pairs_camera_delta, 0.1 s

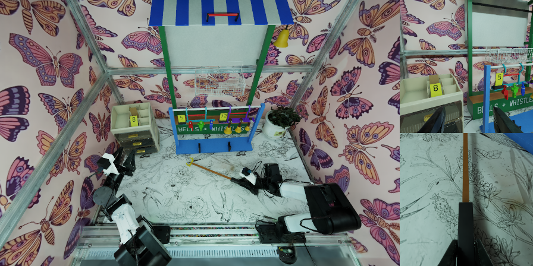R 224 268 895, -73 15 67, 41 -69 60, 17. L -301 76 682, 26 -89 37, 96 21 -17, 50. Camera 903, -1 -63 -78

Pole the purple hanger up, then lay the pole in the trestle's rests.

R: position x=-14 y=-11 z=-24 rotation rx=+1.0 ry=+3.0 rz=+5.8 grip=-17 | L: position x=+0 y=+0 z=+0 grip=-1
